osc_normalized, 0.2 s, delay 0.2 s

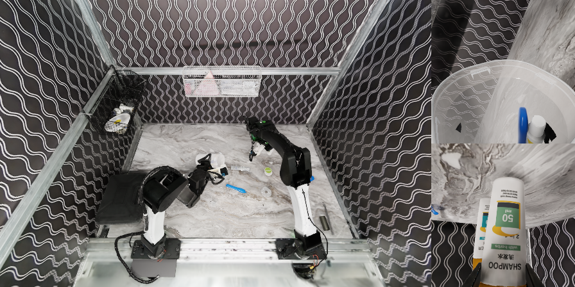R 499 -262 111, 31 -66 -69, 91 41 2, 37. L 388 75 97, 92 -35 -16, -29 -37 -88, 76. Camera -126 58 886, 63 0 -78, 0 -100 0

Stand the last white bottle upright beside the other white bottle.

[0.001, 0.004, -0.006, 0.000, 0.000, 0.000, 0.35, 0.000, 0.000, 0.000, 0.000, 0.000, 0.000, -0.49]
